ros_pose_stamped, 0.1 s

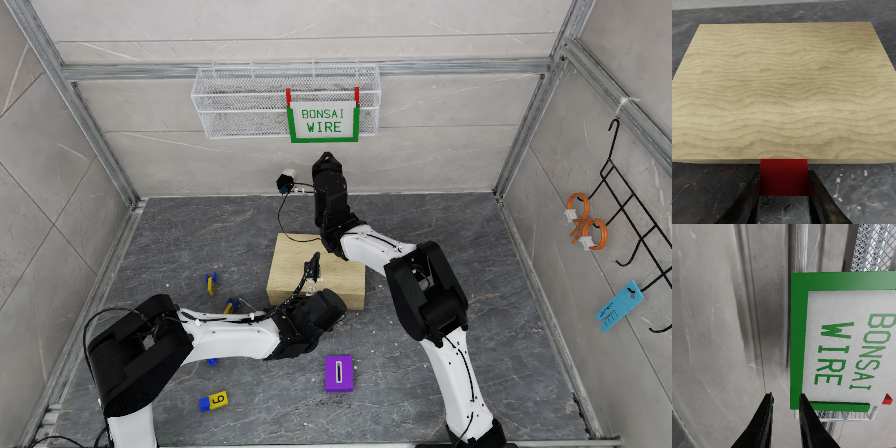R 603 -41 271, 100 2 4, -4 2 100, 23. L 329 -6 78, 78 -6 -62, -8 -100 -1, 36. Camera -129 -58 885, 65 0 -76, -1 -100 -1
right_pose: {position: {x: 0.6033, y: -0.0412, z: 0.2711}, orientation: {x: 0.481, y: 0.498, z: 0.509, w: 0.511}}
right_gripper: {position: 0.0229}
left_pose: {position: {x: 0.3291, y: -0.0055, z: 0.0777}, orientation: {x: 0.900, y: -0.038, z: 0.434, w: 0.015}}
left_gripper: {position: 0.0359}

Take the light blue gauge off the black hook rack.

right_pose: {position: {x: 0.5829, y: -0.0436, z: 0.2848}, orientation: {x: 0.483, y: 0.491, z: 0.508, w: 0.518}}
right_gripper: {position: 0.0221}
left_gripper: {position: 0.0329}
